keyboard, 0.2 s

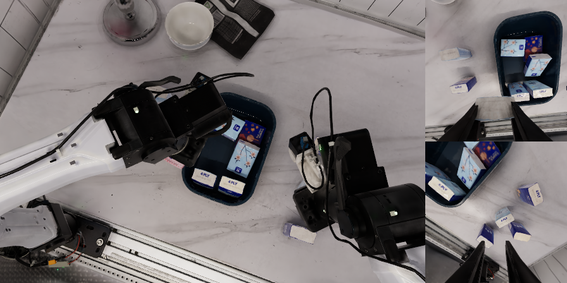R 184 592 29, -3 99 13, 91 -3 42, 32. L -59 595 140, 8 97 21, 88 3 -47, 44. Camera 751, 0 98 22, 100 0 0

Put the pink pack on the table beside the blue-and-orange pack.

L> a22 f2 s12 i4 q1 l1 x6
